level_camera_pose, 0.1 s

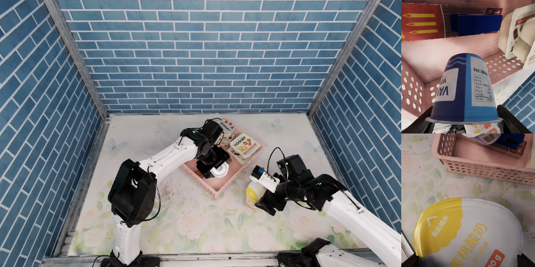R 234 731 324, -40 87 28, 57 -1 82, 85. L 83 743 439, 46 89 8, 74 -42 53, 74. Camera 874, 1 77 64, 100 -1 0
R559683331460587528557499582085 L521686360546589508574458553074

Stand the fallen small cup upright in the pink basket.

R558683331460587528557500582072 L523684359548588500556470577059
